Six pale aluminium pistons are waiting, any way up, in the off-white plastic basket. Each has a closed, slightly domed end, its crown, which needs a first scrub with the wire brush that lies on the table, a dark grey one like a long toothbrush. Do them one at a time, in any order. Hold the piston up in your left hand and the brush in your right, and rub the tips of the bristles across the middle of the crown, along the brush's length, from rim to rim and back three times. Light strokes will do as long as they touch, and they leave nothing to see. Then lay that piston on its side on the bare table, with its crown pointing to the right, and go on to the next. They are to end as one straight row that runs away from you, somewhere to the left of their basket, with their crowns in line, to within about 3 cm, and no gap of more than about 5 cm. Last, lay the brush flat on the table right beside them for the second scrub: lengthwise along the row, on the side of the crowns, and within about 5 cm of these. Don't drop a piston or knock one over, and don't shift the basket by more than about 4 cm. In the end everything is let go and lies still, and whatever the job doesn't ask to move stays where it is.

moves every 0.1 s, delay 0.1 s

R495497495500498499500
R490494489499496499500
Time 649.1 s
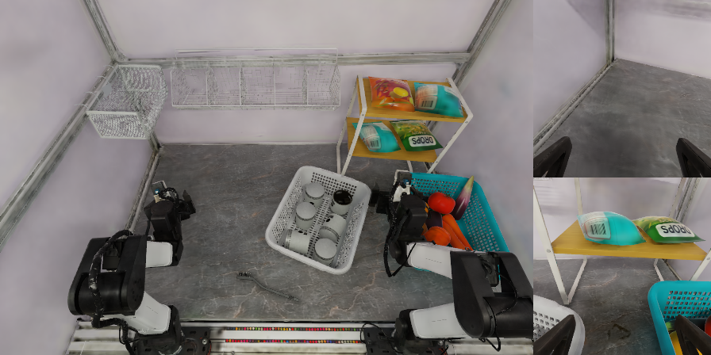C551 R593674382518520596598489484093 L414685381471527592595494531093

R482487479499492498493
R474479473499489497493
R472480471498488497495
R471486470496487496493
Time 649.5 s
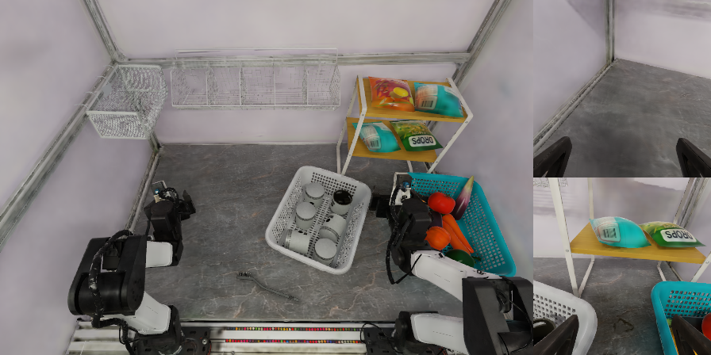C551 R588668376513519597599487490086 L414685381471527592595494531093

R471493469493487496493
R470496467492486495500
R478501475493490496500
R478500476493490496494
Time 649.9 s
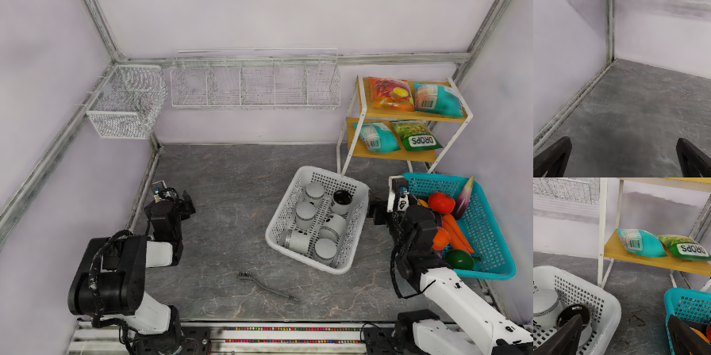C551 R580662368501519598599485501080 L414685381471527592595494531093

R476498474492489496494
R472490469494487495500
R480485477497491497500
R480483477497491497493
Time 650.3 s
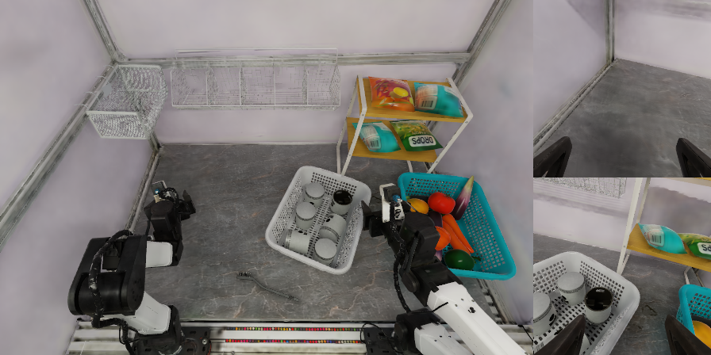C551 R571660358489525596597481516075 L414685381471527592595494531093

R479483475496491496493
R474480470496489496500
R484481477498493497500
R486483477498494497493
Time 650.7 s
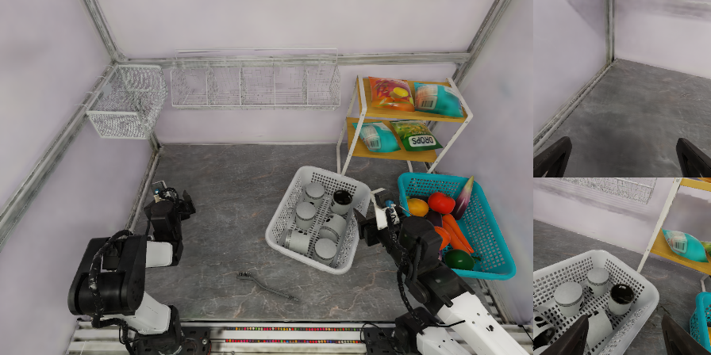C551 R562656350476528593593480530069 L414685381471527592595494531093

R483487475497493496493
R478485469497491495500
R477489467497491496493
R480497469497493497493
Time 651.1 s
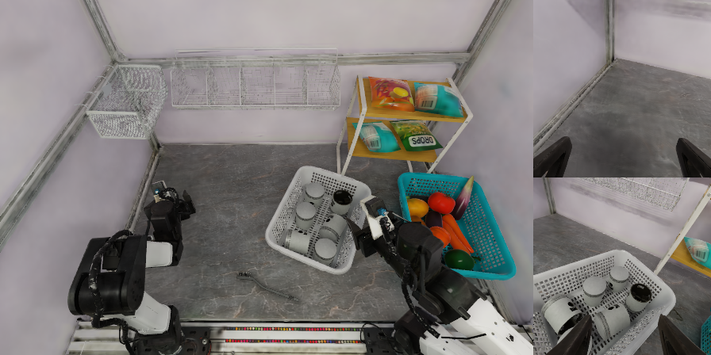C551 R553653342465532588587477543061 L414685381471527592595494531093

R482505471496495497500
R483510474496496498493
R484511476496497499493
R483515477495497499500
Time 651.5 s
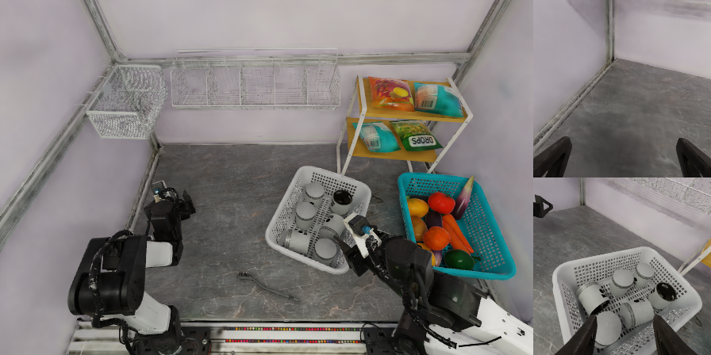C551 R543655331454537580578475557052 L414685381471527592595494531093

R490513486496500499500
R489518485495500498492
R487519483495499498492
R480522477495496498500
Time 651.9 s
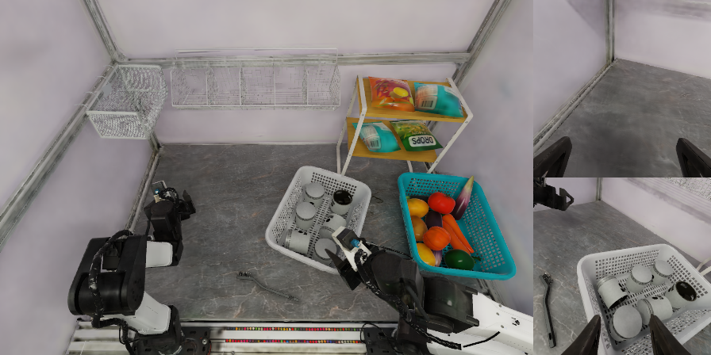C551 R536660324449542575573475564045 L414685381471527592595494531093

R486518484496498498500
R487517486496499499493
R483515484496498500493
R477518478496496500500
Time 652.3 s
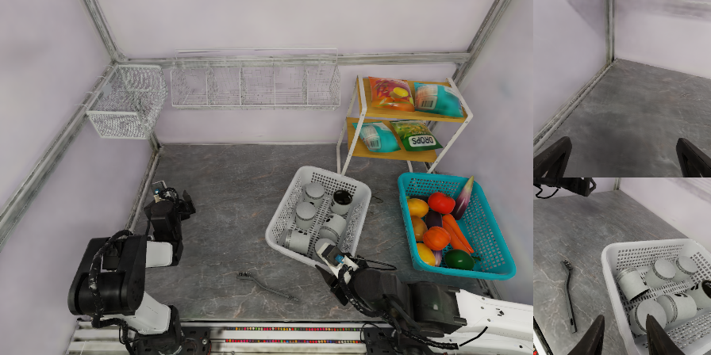C551 R530666317445548568566475571038 L414685381471527592595494531093

R482513484497497501500
R482514488496497502495
R480516490495495502495
R477519487494493501500
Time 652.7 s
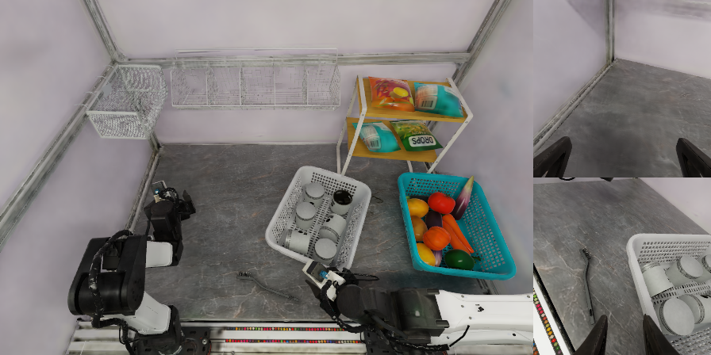C551 R524673311442554561559475577033 L414685381471527592595494531093

R475528489493490498500
R475532492492487497500
R477530495493486497500
R478524497494486499500
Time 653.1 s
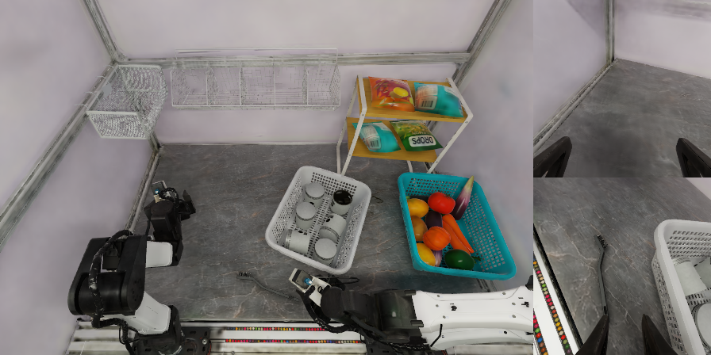C551 R518685308442563552550477584032 L414685381471527592595494531093

R478517496495486500500
R480514496496488501500
R483511497496489501500
R486509497497491501500
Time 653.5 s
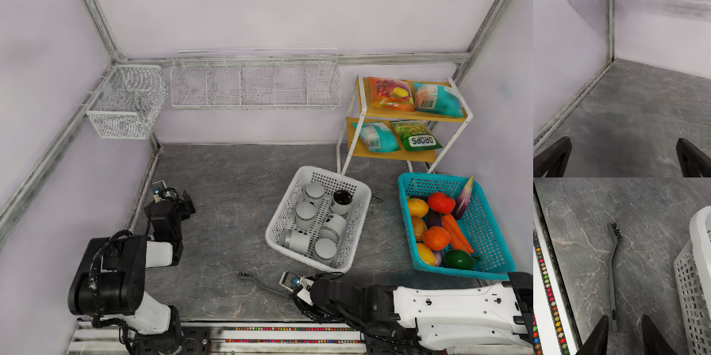C551 R514693308440569541539481590032 L414685381471527592595494531093

R489506498498493501500
R491505498499494501500
R492504499499495501500
R493505501499496501500
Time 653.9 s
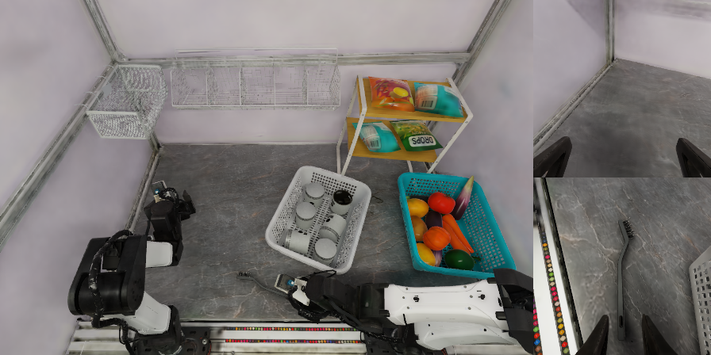C551 R511697308438571535533483593032 L414685381471527592595494531093

R493506501499496500500
R494505500499496501500
R495502500499497501500
R496498500
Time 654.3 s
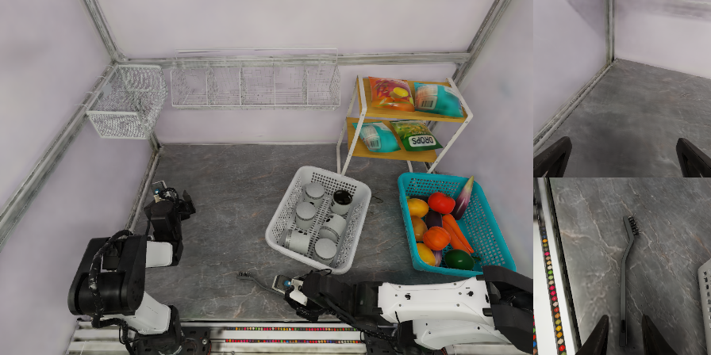C551 R510699308438572532530484594032 L414685381471527592595494531093

R497498501
R497498501
R498498502
R498498501
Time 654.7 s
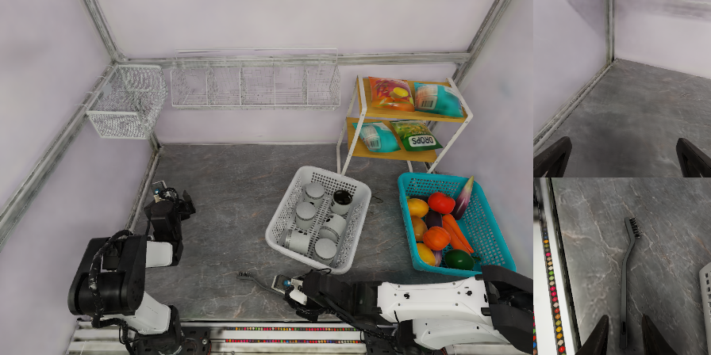C551 R510699308438572531529484594032 L414685381471527592595494531093

R498498501
hold
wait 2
R496506503
R492512505
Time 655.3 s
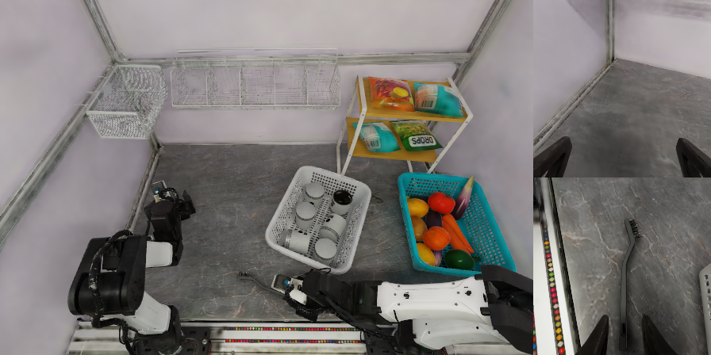C551 R509699308437571531529484594032 L414685381471527592595494531093

R489520507
R488521506501501502500
R488518506501501503500
R491512504501501503500
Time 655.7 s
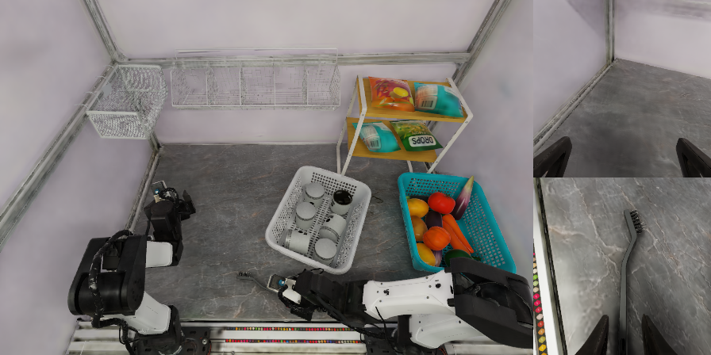C551 R507706310439573531529484594032 L414685381471527592595494531093

R493508504501501503500
R496507503501501503500
R498509502
R500510500
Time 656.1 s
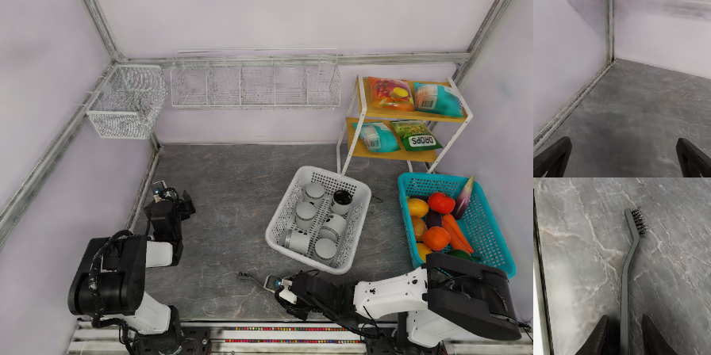C551 R505710311438572532530484594032 L414685381471527592595494531093

R500509500
R501509500
R502511499
R504511499
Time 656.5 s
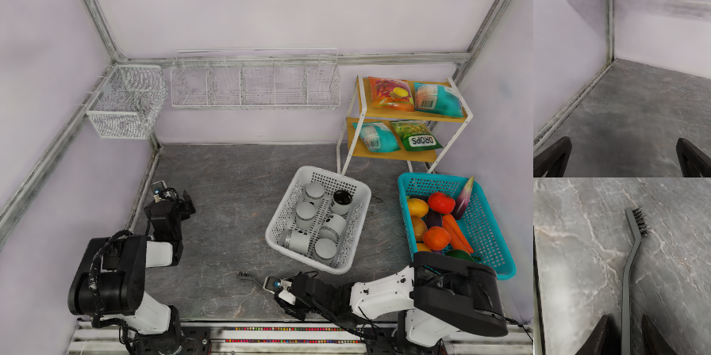C551 R503712312436570533530484594032 L414685381471527592595494531093

R507511498
R509511497498500496500
R510511497498500496500
R510511498498501495500
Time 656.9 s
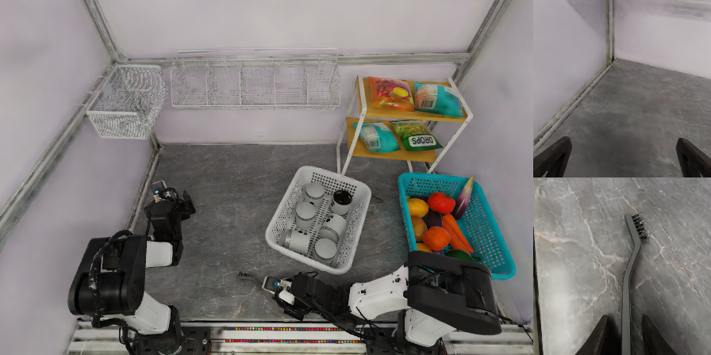C551 R502712312435568533531484594032 L414685381471527592595494531093

R510511498499501495500
R509511497499501495500
R509511497498500495500
R509511497498500495500
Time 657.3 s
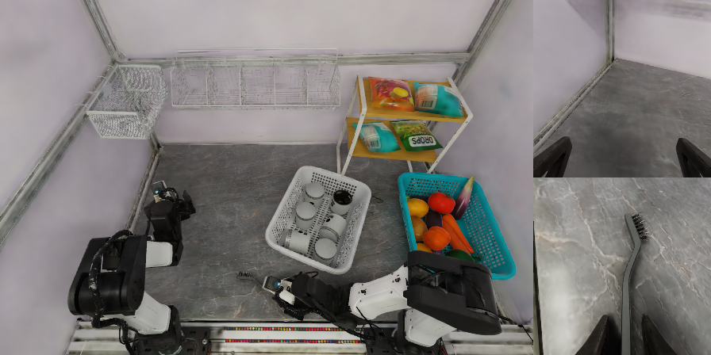C551 R502712312434568533531484594032 L414685381471527592595494531093

R509510497498500495500
R509510497498500495500
R509510497498500495500
R508510497498500495500
R508510497499500495500
R507509498499500496500
R507509497499500496500
R507509498499500496500
R507509498499500496500
R507509498499500496500
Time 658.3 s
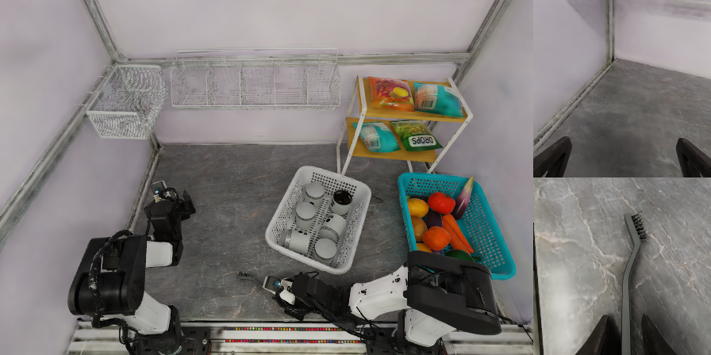C551 R503712312434568533531485594032 L414685381471527592595494531093

R507509498499500496500
R507509498499500496500
R507509498499500496500
R507509498499500495500
R507509498499499495500
R507509498499499495468
R507508498499500496468
R507507500500501496487
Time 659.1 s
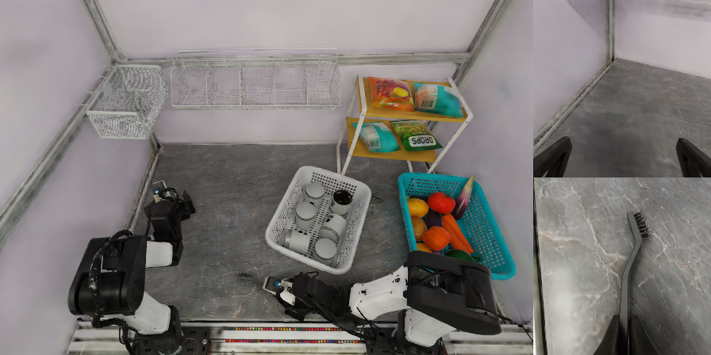C551 R503712311434568532530486594011 L414685381471527592595494531093

R506507500501501496493
R506507500501501496493
R506507501501501496493
R507507501501501496493
R507507501501501496493
R506507501501501496493
R506507501501501496493
R506507501501501496493
R506507501501501496493
R506507501501501496493
R506507501501501496493
R506507501501501496493
R506507501501501496493
R506507501501501496493
R506507501501501496493
R506507501501501496493
R506500500501501496493
R507492501501501496493
R510478500499502498493
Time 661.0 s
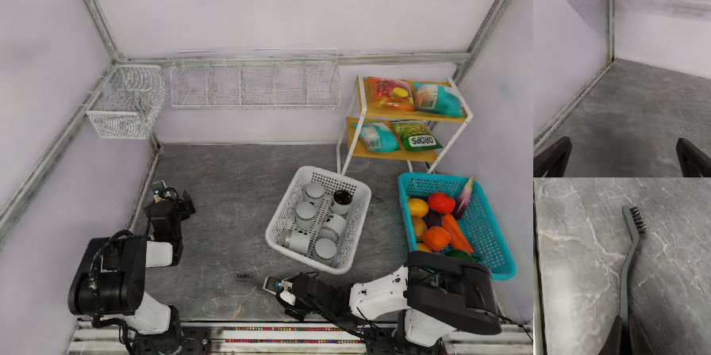C551 R503712311435569532530486594008 L414685381471527592595494531093

R511464500498503501493
R505459501498503504493
R502449502497506511493
R499440503496508517493
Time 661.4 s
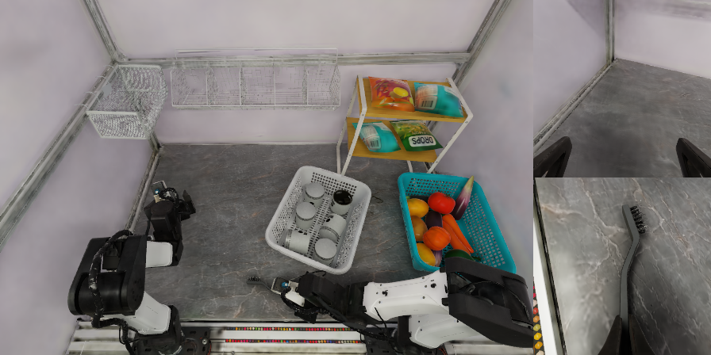C551 R512710309443577529530487594008 L414685381471527592595494531093

R497431504495510522493
R496427504495511525493 L506500500499501500500
R498428503494511526493 L511499500498503500500
R499428502494511526493 L514499500497504500500
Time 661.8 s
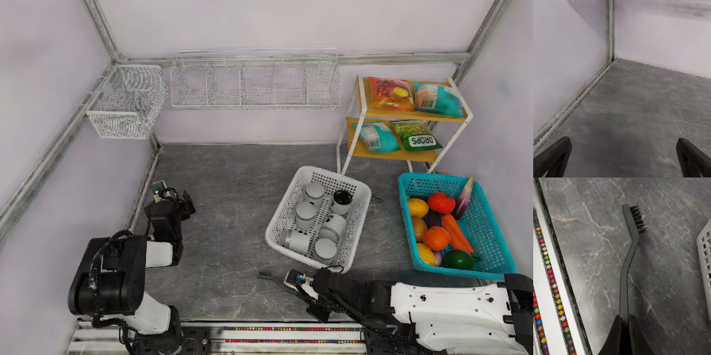C551 R519700307442576529540495592008 L414685381472528592595494531093

R498427504494511527493 L526496499494507500500
R498425506494511528493 L537493500493509500500
R495424508495511528493 L542491501492510500500
R491426512496510530493 L541491502492508500500
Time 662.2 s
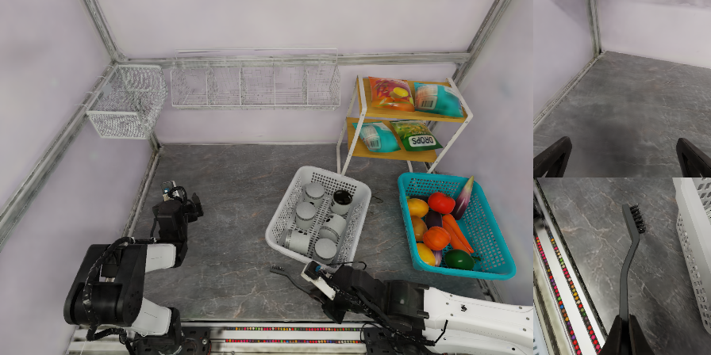C551 R527691306439574529551508586008 L424686381480533592597496522093

R489430515497510530493 L539494500491506500500
R489433518497510531493 L540496499490505500500
R484435515501506529493 L527496498493502500500
R482434516502506530493 L526495499494500500500
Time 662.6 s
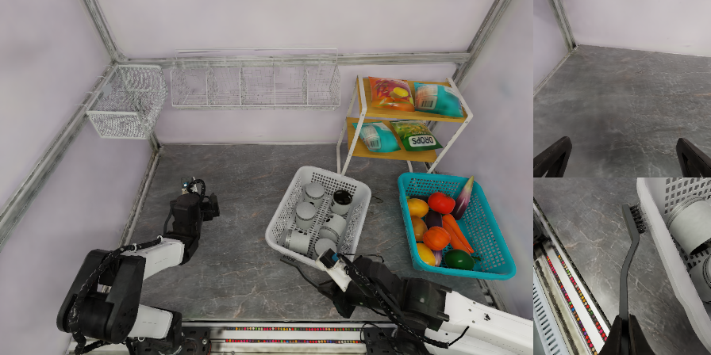C551 R531686308436570530560522577008 L439684381491541591599497511093

R483434519503506530493 L528494498495499500500
R486432524504508532493 L538490500495500500500
R485435523506507529493 L527491501497499500500
R488435526508509529493 L524495500496497501500
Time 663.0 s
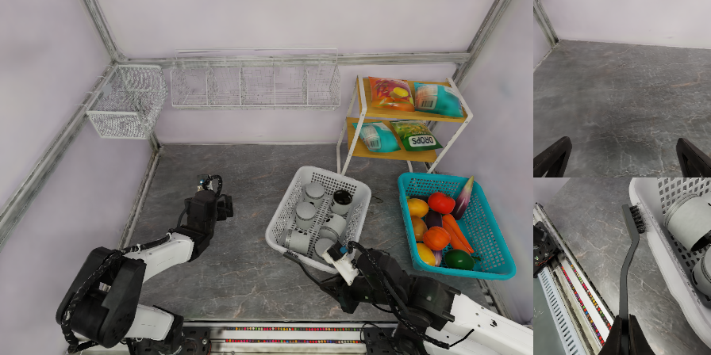C551 R532683309430566528562535570008 L452683381496545589600498506093

R489436526508509529493 L526500499494497502500
R490434526507509531493 L535498499494498502500
R487437521509505528493 L527496500496498501500
R489437520510504528493 L524496499495497501500
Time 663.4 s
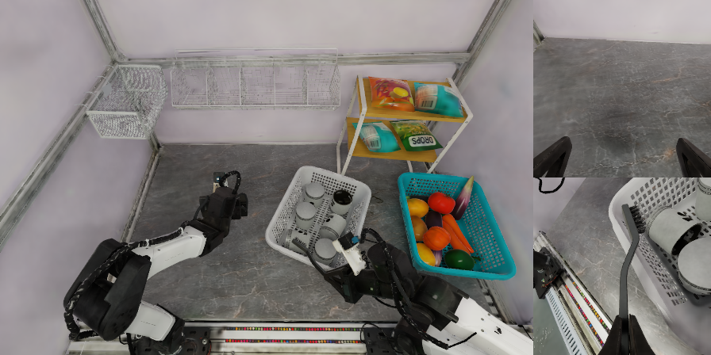C551 R535681314429562534567545559008 L463682380498549587600498503093

R492434521510504529493 L526498499494497501500
R497432525510507530493 L535496500494498502500
R494434521513504527493 L528497498495498502500
R496434518514502526493 L524499497495497502500
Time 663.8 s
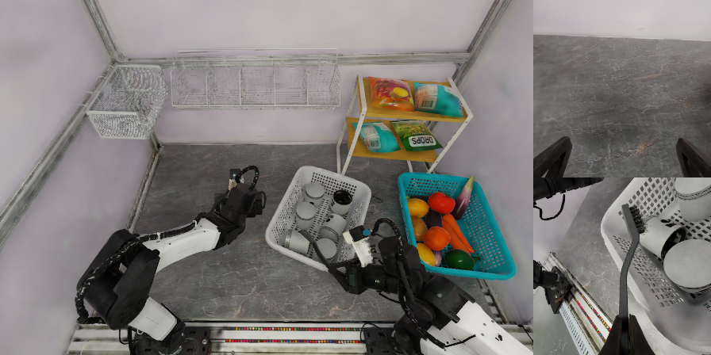C551 R539678318426557537568557547008 L475681380500552585600498501093

R501433519514502526493 L525500497495497502500
R507431523514505527493 L534498499494498502500
R502435517516502523493 L527498498495499502500
R501434513517500522493 L524497498495498503495
